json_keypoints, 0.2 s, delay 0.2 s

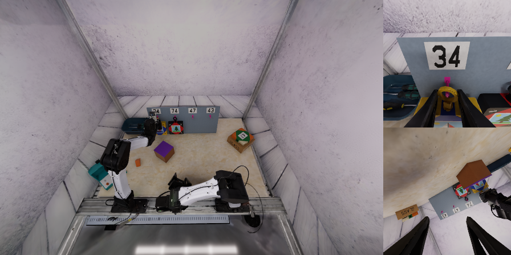R 127 2 136, 87 3 -50, 24 86 46, 64. L 557 207 191, 98 2 -22, 3 -100 0, 33. Camera -142 -67 893, 66 0 -75, 0 -100 0
{"right": {"points": [23.4, -1.2, 195.6, 117.5, -33.8, 116.5, 137.4, 38.3, 155.3]}, "left": {"points": [439.6, 204.4, 217.1, 557.3, 180.8, 191.2, 556.0, 233.6, 191.0]}}

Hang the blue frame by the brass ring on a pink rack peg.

{"right": {"points": [23.4, -1.4, 195.6, 117.5, -34.2, 116.5, 137.5, 38.3, 155.4]}, "left": {"points": [440.5, 203.5, 219.2, 558.2, 197.1, 194.2, 557.5, 217.1, 194.1]}}
